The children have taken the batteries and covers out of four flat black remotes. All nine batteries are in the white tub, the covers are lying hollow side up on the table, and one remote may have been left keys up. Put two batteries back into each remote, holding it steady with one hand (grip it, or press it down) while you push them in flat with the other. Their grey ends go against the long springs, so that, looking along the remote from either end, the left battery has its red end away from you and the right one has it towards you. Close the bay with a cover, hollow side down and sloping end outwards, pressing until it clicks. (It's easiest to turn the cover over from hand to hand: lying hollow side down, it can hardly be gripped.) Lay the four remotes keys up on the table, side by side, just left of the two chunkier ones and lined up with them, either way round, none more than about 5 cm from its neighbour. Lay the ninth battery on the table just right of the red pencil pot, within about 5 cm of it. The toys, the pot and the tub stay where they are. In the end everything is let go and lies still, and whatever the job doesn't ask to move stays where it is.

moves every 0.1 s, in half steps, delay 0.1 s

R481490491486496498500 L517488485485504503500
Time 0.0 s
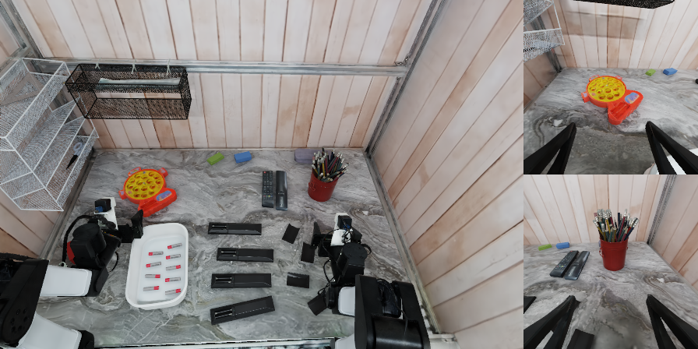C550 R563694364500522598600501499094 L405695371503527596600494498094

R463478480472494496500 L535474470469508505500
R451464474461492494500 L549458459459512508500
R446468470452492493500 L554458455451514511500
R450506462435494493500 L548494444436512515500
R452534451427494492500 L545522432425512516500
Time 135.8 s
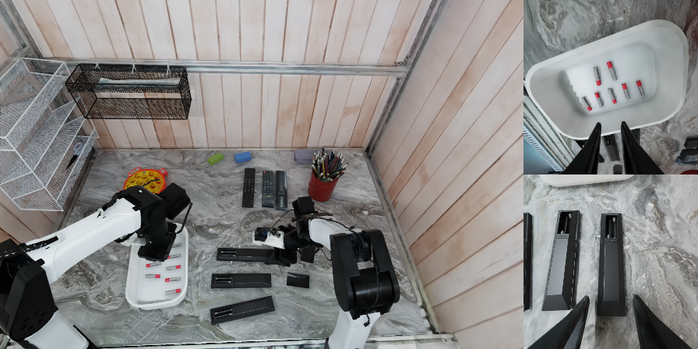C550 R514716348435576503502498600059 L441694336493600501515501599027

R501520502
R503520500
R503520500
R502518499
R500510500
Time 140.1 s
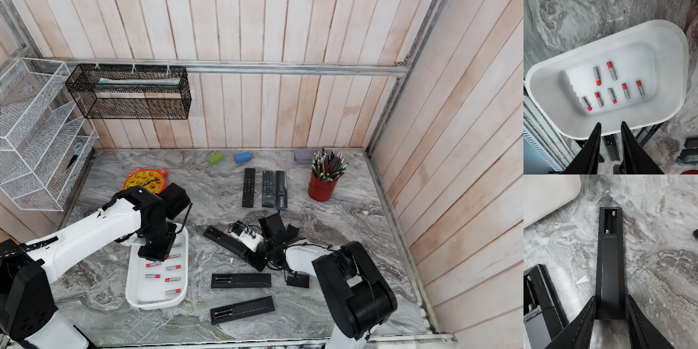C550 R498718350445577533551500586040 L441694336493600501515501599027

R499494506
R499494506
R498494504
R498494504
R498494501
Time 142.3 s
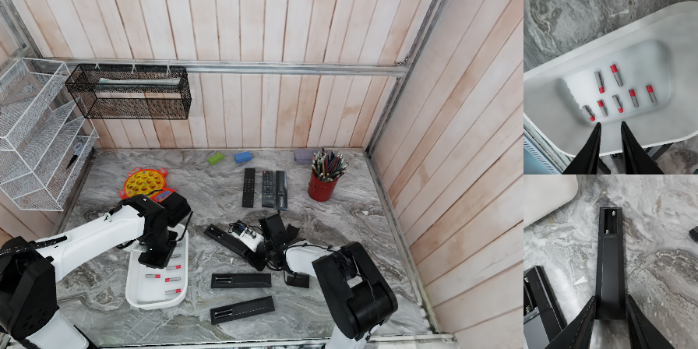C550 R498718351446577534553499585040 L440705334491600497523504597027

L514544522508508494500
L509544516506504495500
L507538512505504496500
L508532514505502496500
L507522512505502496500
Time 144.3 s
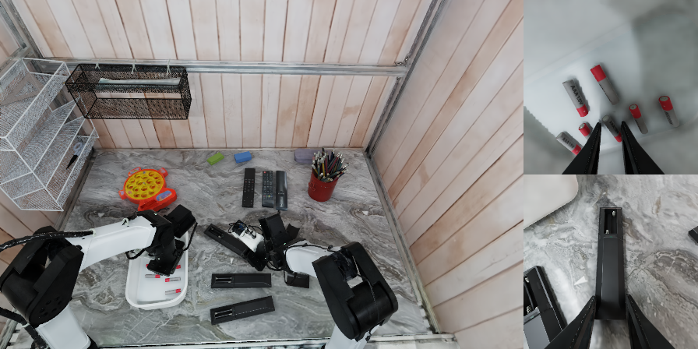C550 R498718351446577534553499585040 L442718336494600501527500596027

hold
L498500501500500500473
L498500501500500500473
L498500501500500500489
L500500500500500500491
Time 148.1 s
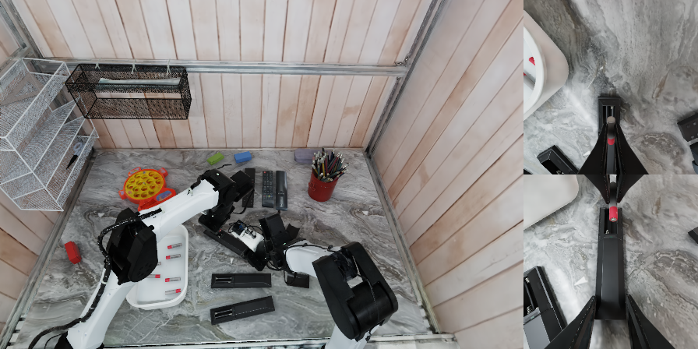C550 R498718351446577534553499585040 L471709368478596515551499586009

L505518504506504505491
L506516505508504504491
L505512504505504504491
L507504502505504504491
L508496504507504502491
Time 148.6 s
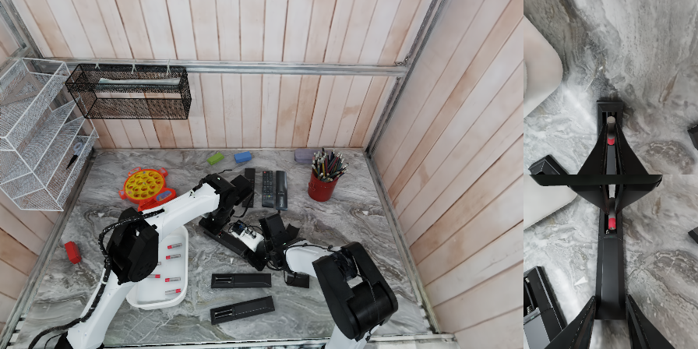C550 R498718351446577534553499585040 L471713368477596515551499586009

L508496504505504504491
L507496502505502504491
L506496501505502504491
L504494502505502504491
L504494502
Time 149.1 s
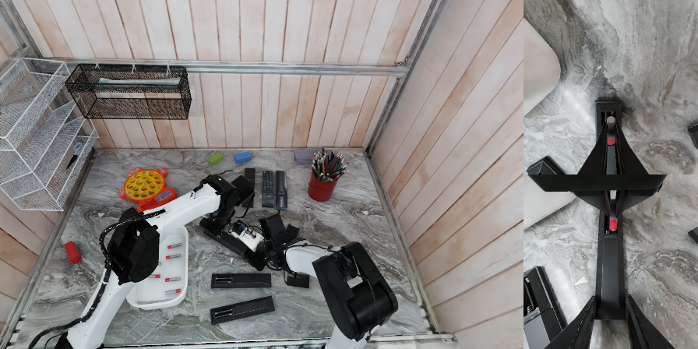C550 R498718351446577534553499585040 L471713368477596516552498585009

L501494504
L501496504
L501496504
hold
hold
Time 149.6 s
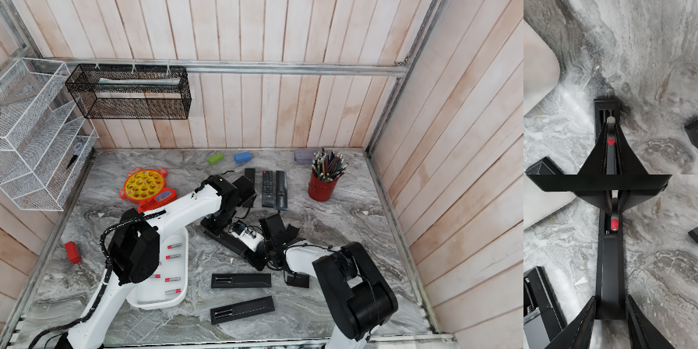C550 R498718351446577534553499585040 L472712369476595518553497585009

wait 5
L492500503
L488502507497500500491
L488504507
L492508503496502501491
L494512499
L496512498
L496512498496500501491
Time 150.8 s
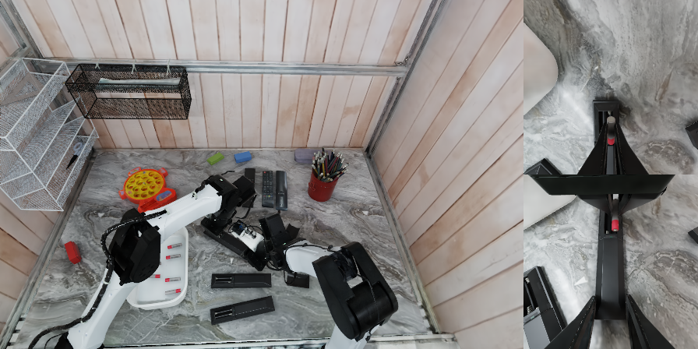C550 R498718351446577534553499585040 L472713369476595518553498585009

L495514496494500502491
L496514498
L496508498
L496504498
L496500498
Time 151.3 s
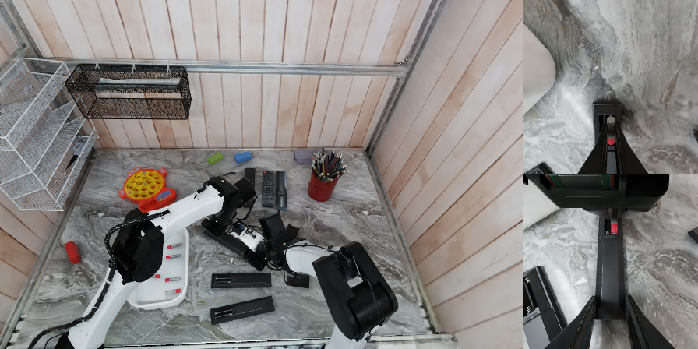C550 R498718351446577534553499585040 L472715369474595516553500585009

L496500498
L496498498
L496500498
hold
hold
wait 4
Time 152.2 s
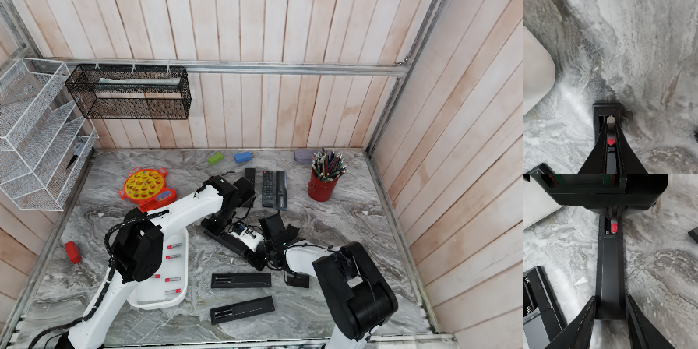C550 R498718351446577534553499585040 L471715369475596515553500585009

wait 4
L500496500
L500496500
L500496500
L500496500
L500496500
L500496500
L500496500
L500496500
L506496498
L511496494
L514496495
L514496495
L510496497
L510496500
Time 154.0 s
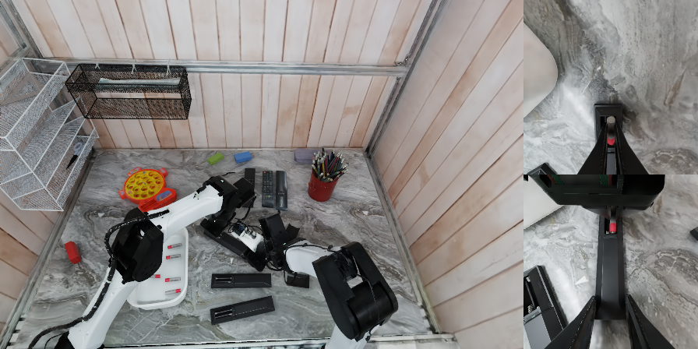C550 R498718351446577534552500585040 L471716368474596514553502585009

L510496500
L512496499
L510498500
L509502498
R502504499 L507506500
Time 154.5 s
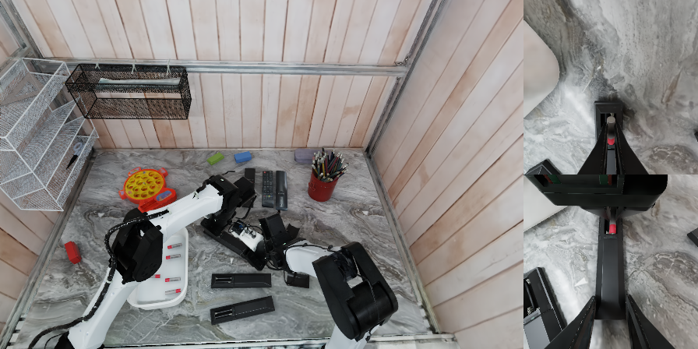C550 R497717351445576535552499585040 L471714368474596515553501585009

R503504498 L504506499
R502504499 L506506501
R502504499 L506506501
R503504498 L506506501
R502504499 L504508499
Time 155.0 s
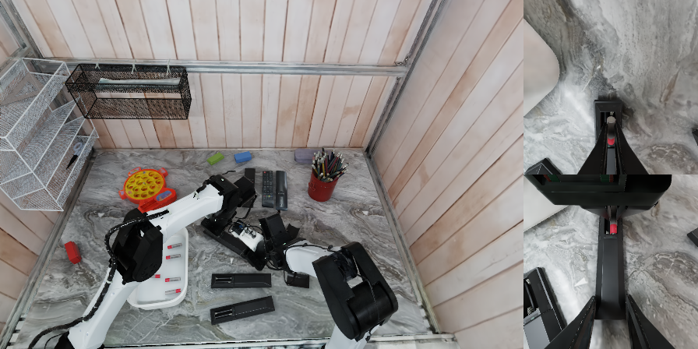C550 R498717351445576535552499585040 L472714368475596515552500585009

R502504499 L502510499
L502508499
L500508500
L500506500
L500506500
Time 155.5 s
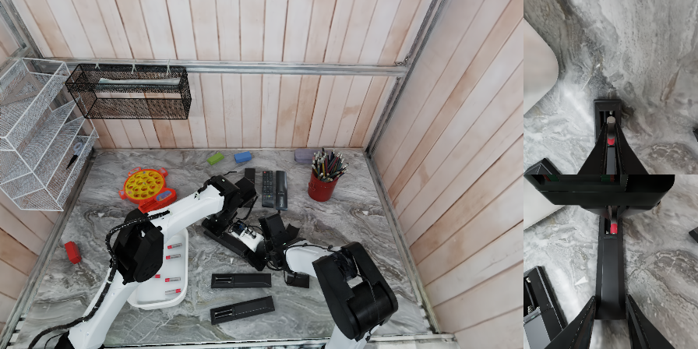C550 R498718351446577534553499585040 L472714368475596515553500585009

L500506500
L500504500
L500504500
L499504498
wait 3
L501484502503500498491
L502468503506500495491
L505450506508500491491
L509434508512500489491
L499438513512500489491
L493442518513500491491
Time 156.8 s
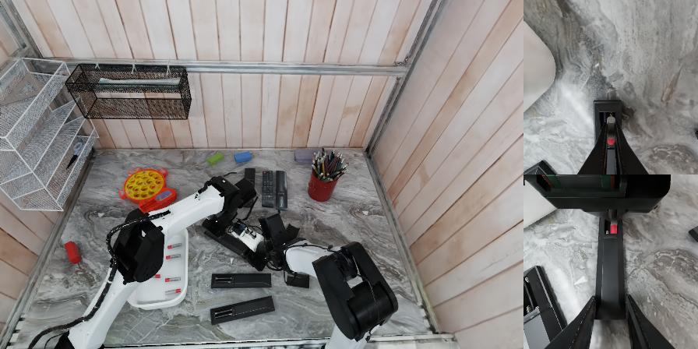C550 R498718351446577534553499585040 L472715368475596515553500585009

L489446518511502492491
L492456516510502493491
L497464512506502495491
L497470510505500496491
L497474510
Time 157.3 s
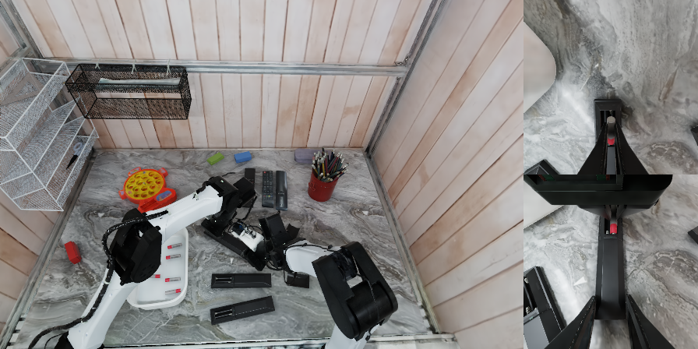C550 R498718351446577535553499585040 L472714368476596517553499585009

L497476510
L497476510
L496476508
L496476508
L497476510
L499474508
L498474507
L498474507
L498474507
L498476507
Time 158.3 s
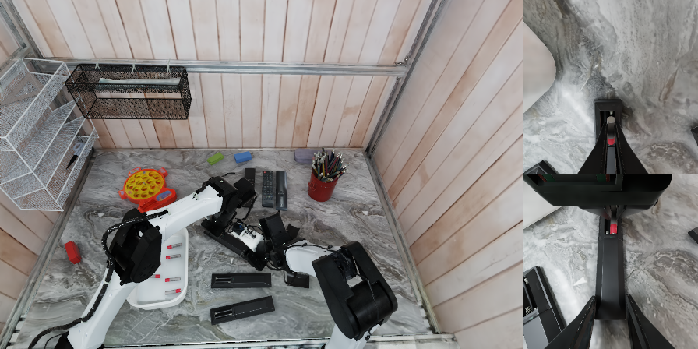C550 R498718351445576535553499585040 L472714368477596517553498585009

L498480507
R503502498 L496490505
R504504495 L495498504
R504504495 L495500504
R504504495 L497502502
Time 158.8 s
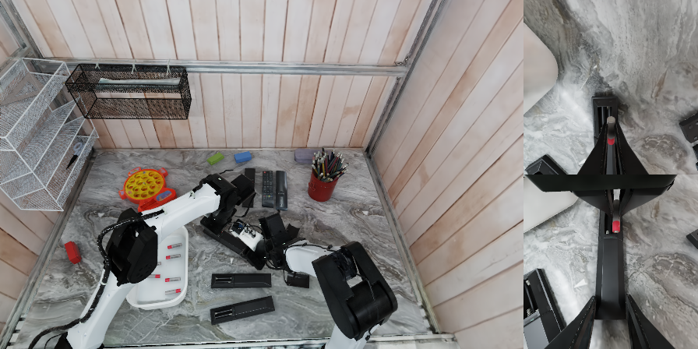C550 R497717352445576535552499585040 L472711369478596519553496585009

R504504495
R504504495
R504504495
R504504495
R505504496
R505504496
R503502498
hold
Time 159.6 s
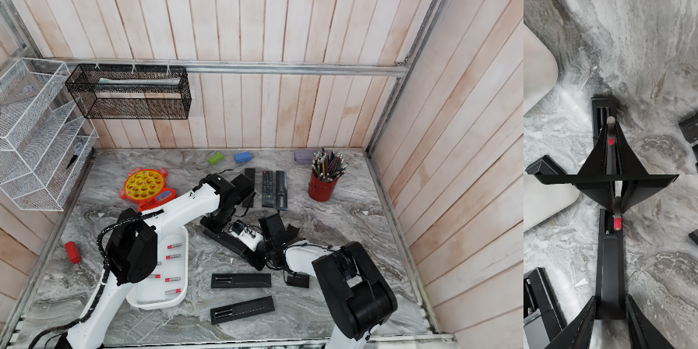C550 R497717351445576534552499585040 L472711369478596519553495585009

hold
L497504500
L497502500
hold
L491508502498500504491
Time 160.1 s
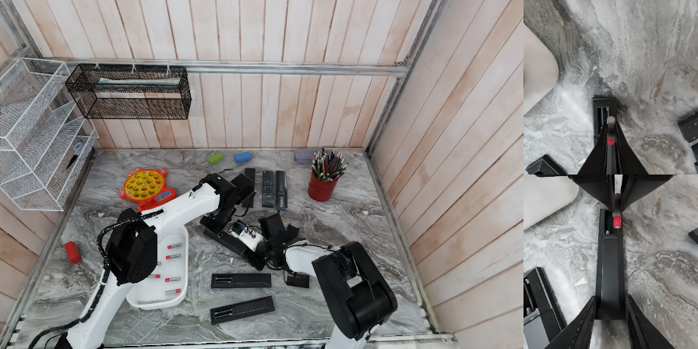C550 R498718351446577534552499585040 L472711369478596519553495585009

L485512503496502505491
L481516504496500505491
L484518505496500505491
L490522497496500505491
L498528491494502505491
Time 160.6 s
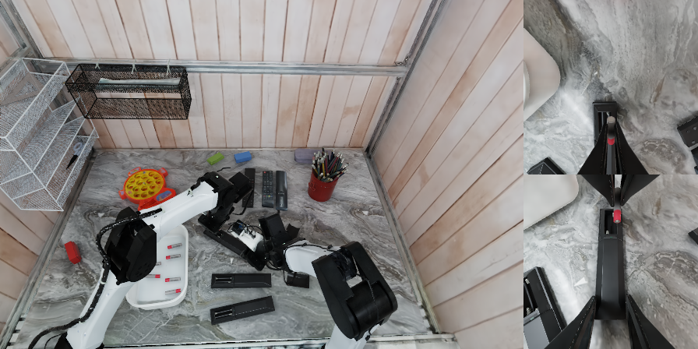C550 R498718351446577534552499585040 L470711370477596519553496585009

L500528490494502505491
L502532489492502506491
L500534490492502506491
L500530490494502505491
L501522492495502504491
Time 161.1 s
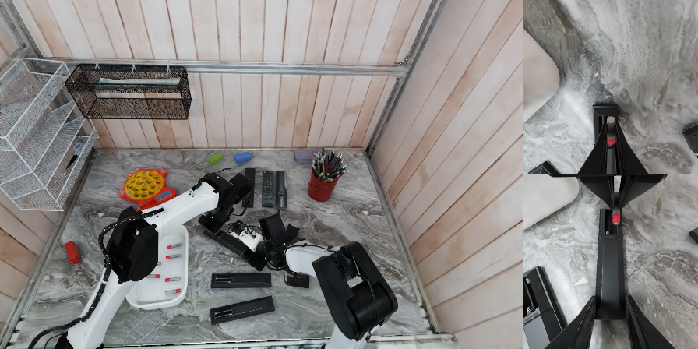C550 R498718351446577534552499585040 L470713370476595517553498585009

L503518490
L501518492
L503518490
L501518492
L501518492
L500516493
L498514494
L498508497
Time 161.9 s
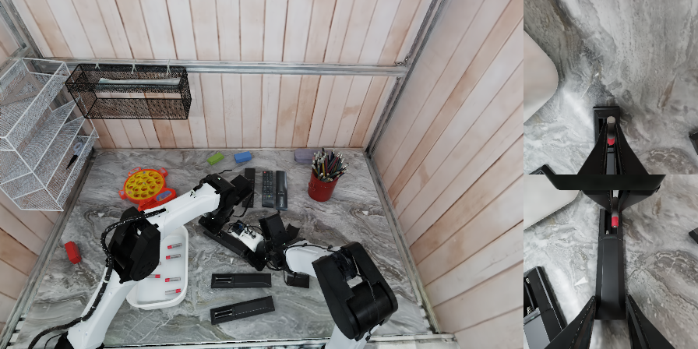C550 R498718351446577534552499585040 L469714370475595516553500585009

L500504497
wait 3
L509500498
L514502495
L518502491
L523500491
L524500489
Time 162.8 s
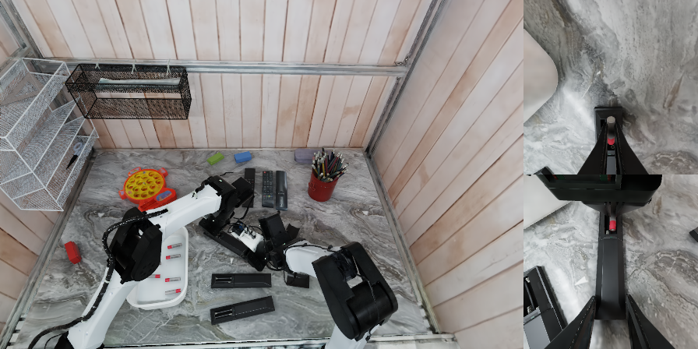C550 R498718351446577534552499585040 L470716369474595516554501584009

L522500489
L516498491
L510498493
L508498494
L508498494
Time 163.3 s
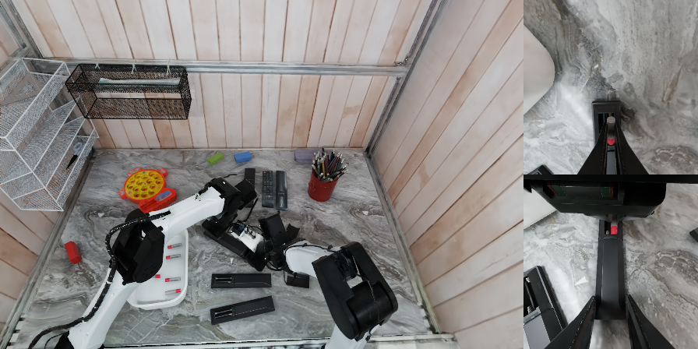C550 R498718351446577534552499585040 L472716368474595517554500584009

L508498494
L508498494
L508498494
L508498494
L508498494
L509498496
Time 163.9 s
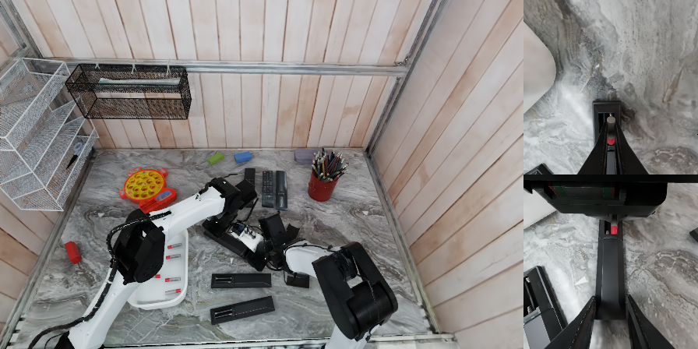C550 R498718351446577534552499585040 L472716368473595516553501585009

L508498497
L508498497
L508500497
L508500497
L506498498
L506498498
L506498498
L506498498
L504498499
L504500499
L504498499
L504498499
L504498499
L504498499
L504498499
L504498499500500497514
L504498499500500497508
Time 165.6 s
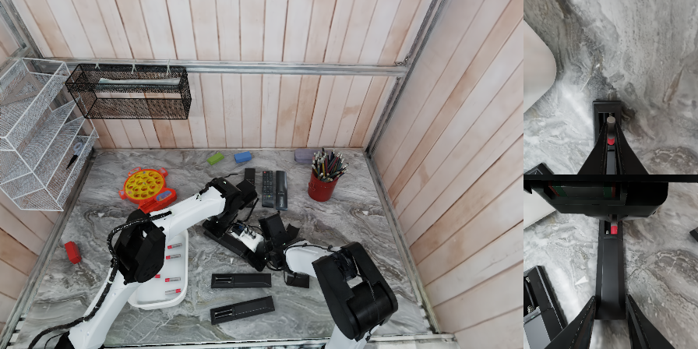C550 R498718351446577534552499585040 L472716368473595516553501585010

L504500499500500497506
L487496512505496504500
L477496517504496505500
L479496515504496505500
L481496514504496505500
L488466514510498500500
L491436519515498494500
L494428519517498493500
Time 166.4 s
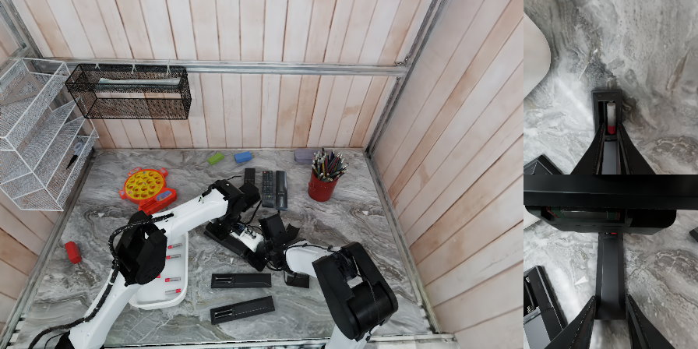C550 R498718351446577534552499585040 L475716366476596515554500584017

L491436519508498484500
L487458517498498477500
L484482512487500472500
L486496505480502470500
L493498500478506467500
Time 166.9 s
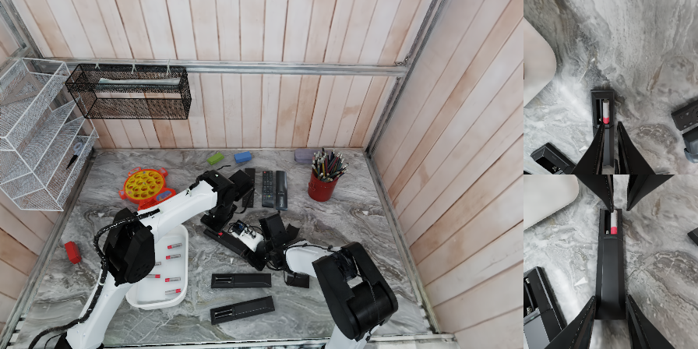C550 R498717351445576535552499585040 L474709369486598515552494585017

L502496496478508464500
L505498494484506472500
L507500492490506483500
L508498494494504489489
L507494492498504494489
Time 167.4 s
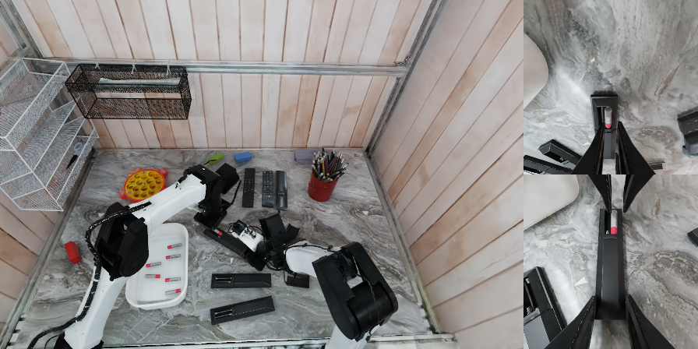C550 R498717351445576535552499585040 L473711369500600503552497585011

L504494495
L502494496
L502494496
L502494496
L500510493496502498500
L497524492494502502500
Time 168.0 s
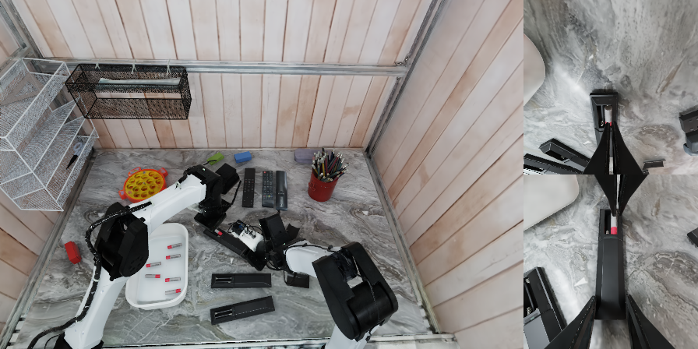C550 R498717351445576535552499585040 L473712368501600503553497585004

L497532492492500503500
L495540494492500506500
L493554490489500508500
L488566487486500511500
L484576482484500512500
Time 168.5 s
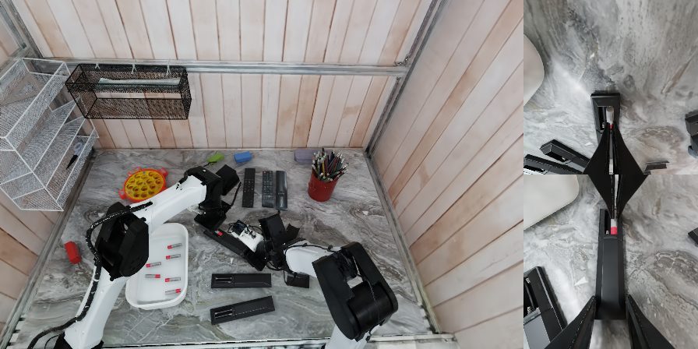C550 R498718351446576534552499585040 L473713368501600501553499585004

L483576480484500512500
L482572479486500511500
L479576475484500512500
L477580472482500513500
L476586471481500514500
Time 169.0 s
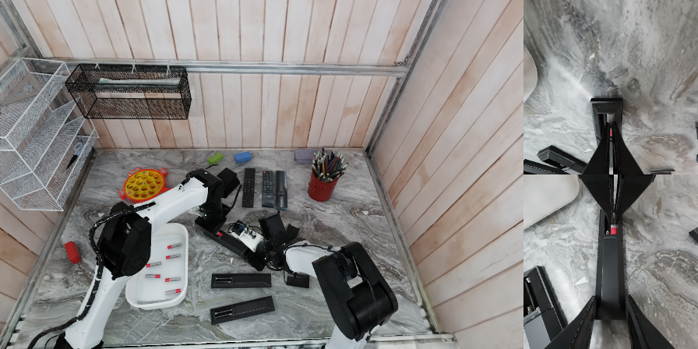C550 R498718351446577534552499585040 L473716367500600500554500584004

L473590467479498515500
L472594466477498517500
L470600463476498518500
L470600463476498518500
L470600463476498518500
L470600463476498518500
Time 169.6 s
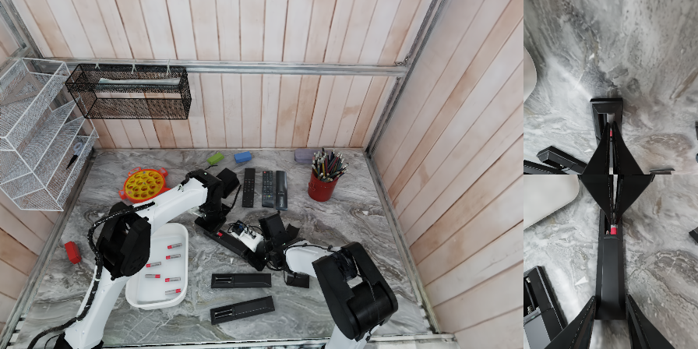C550 R498718351446577534552499585040 L473716367501600500554499584003

L470600463476498518500
L470600463476498518500
L470600463476498518500
L470600463476498518500
L470600463476498518500
L470600463476498518500
L479560475484500512500
L489520486494500505500
L498482497503500498500
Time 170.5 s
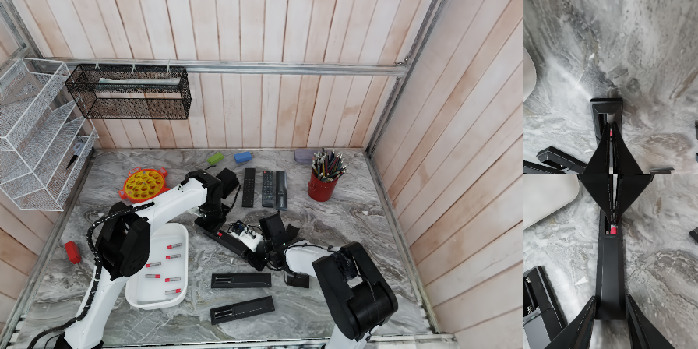C550 R498718351446577534552499585040 L473716367501600501554499584003

L507444510511500492500
L506436508510500493500
L506434508508500494500
L498404501503488498523
L488378491499476498523
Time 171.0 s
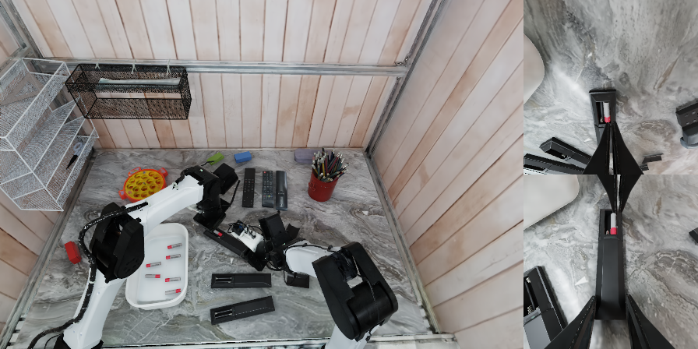C550 R498718351446577534552499585040 L474708369505600505553493584013

L461392471496468501513
L434428447491464504500
L412462431485462506500
L433482453489470506500
L440494462492470503500
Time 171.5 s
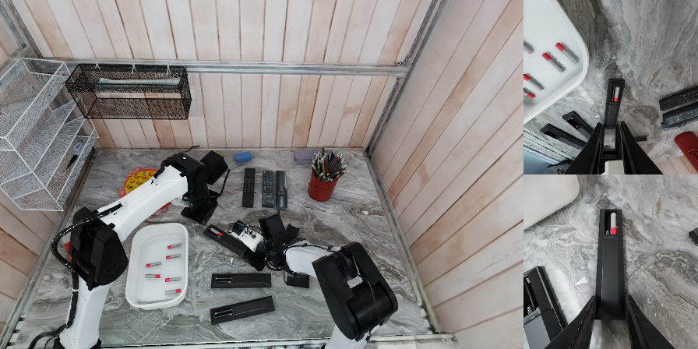C550 R498718351446577534552499585040 L466692362504600505540494591025

L439504461494470502500
L426510450494466502500
L443500470500470500500
L447496475503470498500
L447500472502470499500
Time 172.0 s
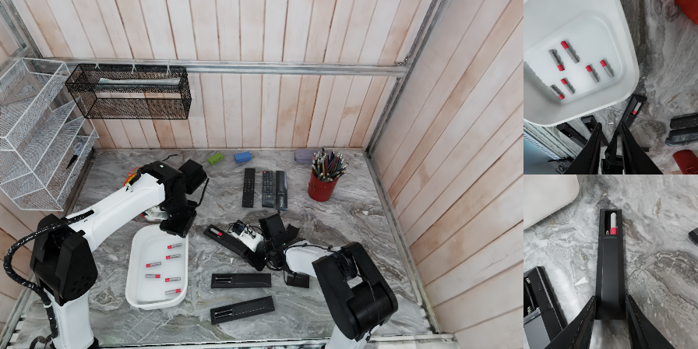C550 R498718351446577534552499585040 L453692353501600501525499597025

L433508460498468501500
L445504469500472500500
L452502476500474500500
L460504480500478500500
L463506480498478501500
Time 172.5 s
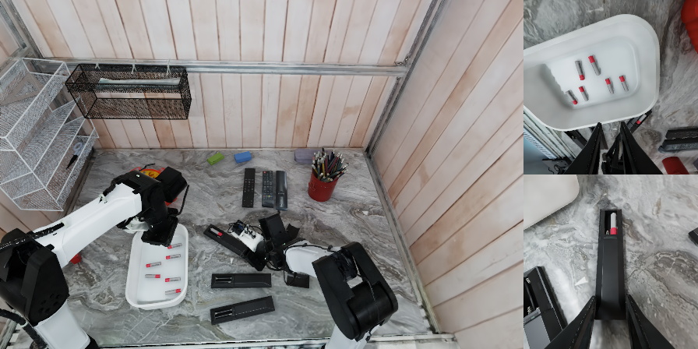C550 R498718351446577534552499585040 L442692345501600501510499599025

L466506481498480501500
L472504486498484501500
L476506488498486501500
L478506491497486502500
L480506490497488502500
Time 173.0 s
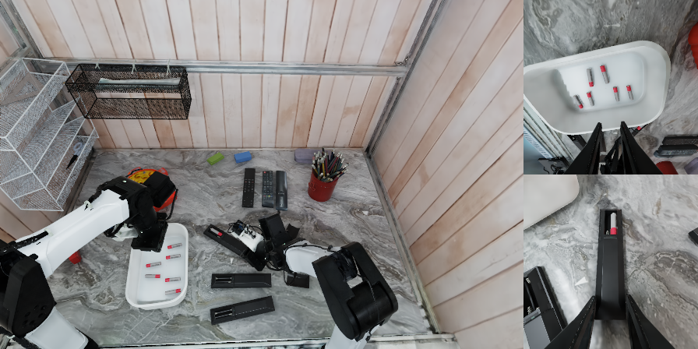C550 R498718351446577534552499585040 L437692342501600501503499600025

L480506490497488502500
L479506488497488502500
L481504491498488501500
L486504495498490501500
L492504499498492501500
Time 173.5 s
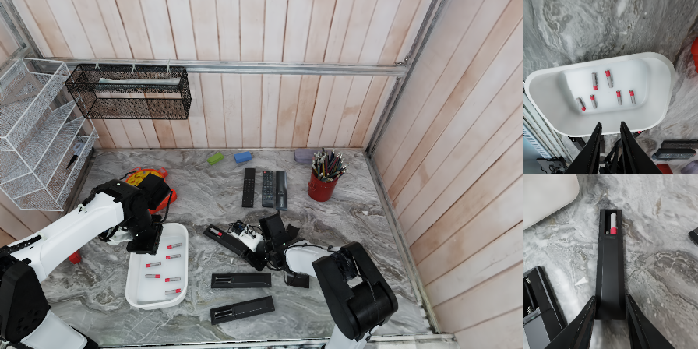C550 R498718351446577534552499585040 L434692340501600500499500600025

L494506499497494502500
L494506499497494502500
L494506499
L494506499
L497506500
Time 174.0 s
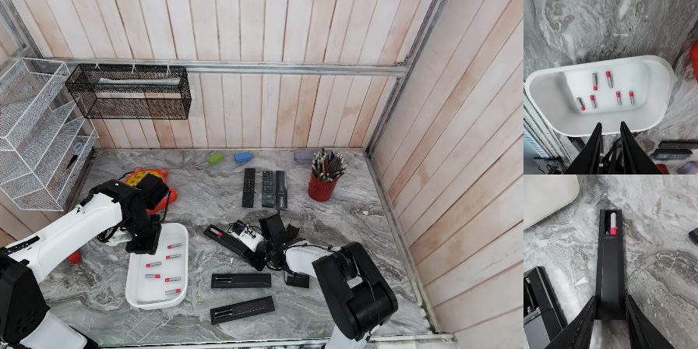C550 R498718351446577534552499585040 L434692340501600501497499600025

L497506500
L499506498
L499506498
L499504498
hold
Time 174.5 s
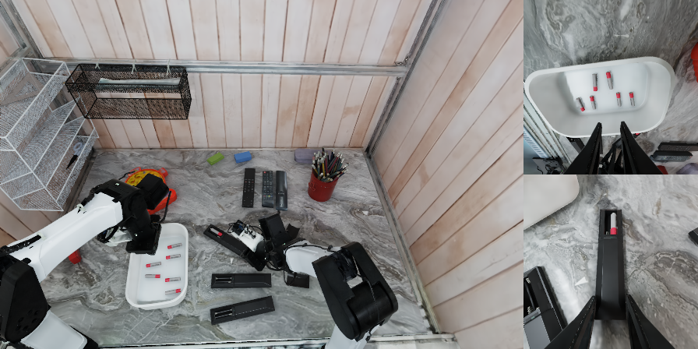C550 R498718351446577534552499585040 L434693340501600500496500600025

hold
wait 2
L489524498
L482550499
L476570501
L478572511506500498500
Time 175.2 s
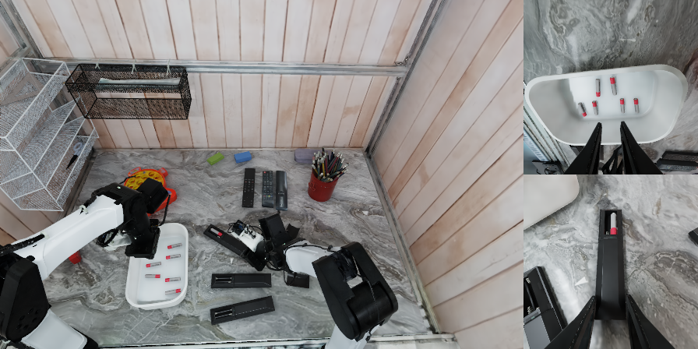C550 R498718351446577534552499585040 L431698338499600496495504600025

L490548520510502497500
L499544523512504496500
L508540524512504496500
L507544520508504497500
L506542518508504497500
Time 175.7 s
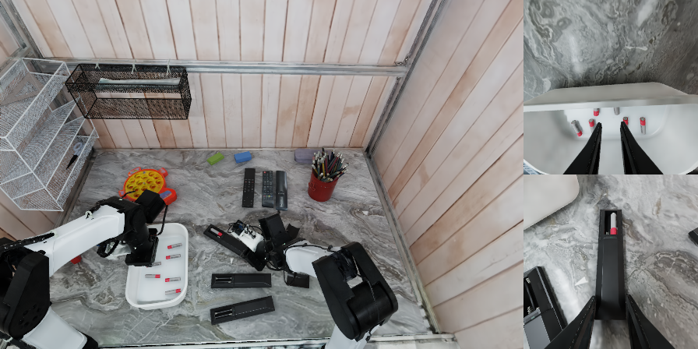C550 R498718351446577534552499585040 L429710337499600496493504600025

L506534518508504497500
L505522516508504497500
L505516516508504497500
L503516515506504498500
L503520510506502498500
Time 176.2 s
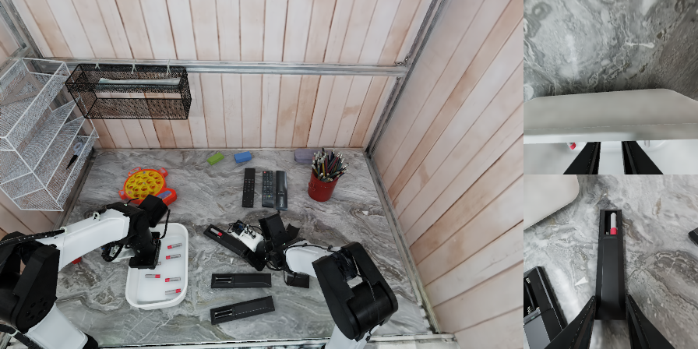C550 R498718351446577534552499585040 L429715338500600498494502600025

L502522509
L502522509
L503514510
L504508512
L503502510
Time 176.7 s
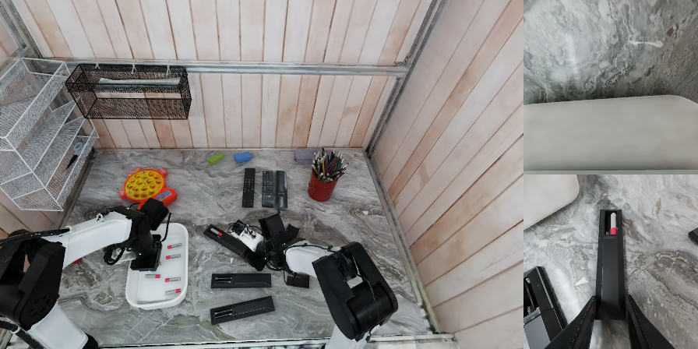C550 R498718351446576534552499585040 L429718338500600498494502600025

L502502509
L500502507
L500502507
L500502507
L501500504
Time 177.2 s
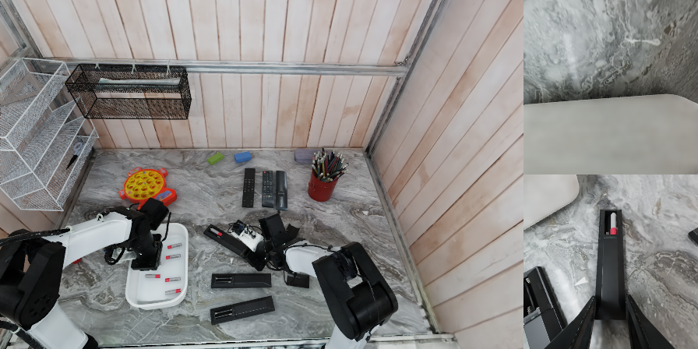C550 R498718351446576534552499585040 L429718339500600499494501600025

hold
hold
hold
hold
L499500498498500501474
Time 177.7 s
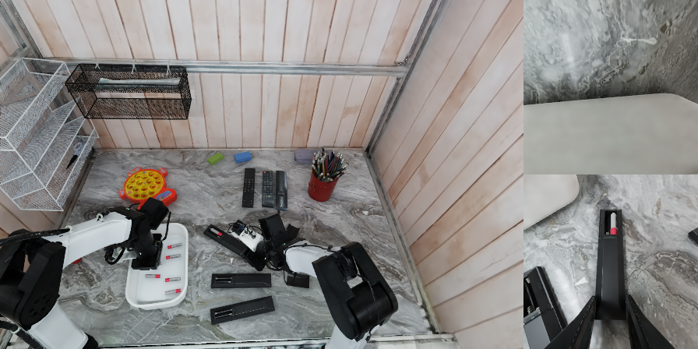C550 R498718351446576534552499585040 L429718339501600500495500600025

L500500500498500501474
L500500500498500501490
L500500497500500500491
L500500497500500500491
L499500498500500500491
L500478497
L500458497
L499444498
